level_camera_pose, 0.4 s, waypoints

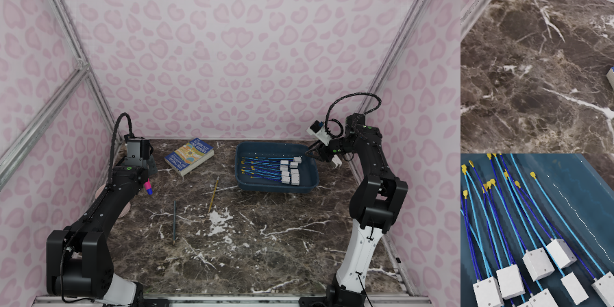R 335 704 647, -61 68 40, 56 2 83, 33. L -309 692 554, -32 64 70, 91 -1 42, 19. Camera 890, 2 75 66, 100 -3 0
R584676412439568540556502583033 L423673388468564570591499542019

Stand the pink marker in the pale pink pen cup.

R584676412439568540556502583032 L393657385465534587593500538007
